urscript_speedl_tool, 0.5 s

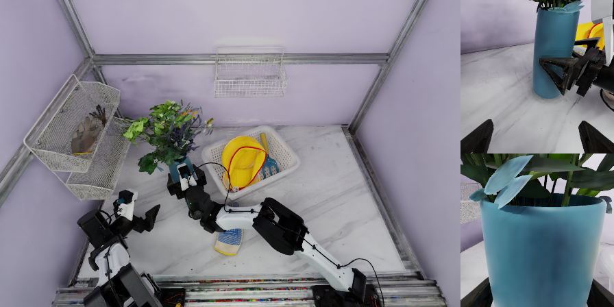R -183 751 527, -44 1 90, 90 -1 44, 92. L -292 749 396, 39 28 88, 91 -2 -40, 92. Camera 877, 0 77 64, 100 0 0

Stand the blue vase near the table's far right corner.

speedl(in_tool([-0.001, 0.000, 0.026, 0.00, 0.00, 0.00]), a=5) # right
rq_move(0) # right
speedl(in_tool([-0.001, 0.000, 0.000, 0.00, 0.00, 0.00]), a=5) # left
rq_move(0) # left
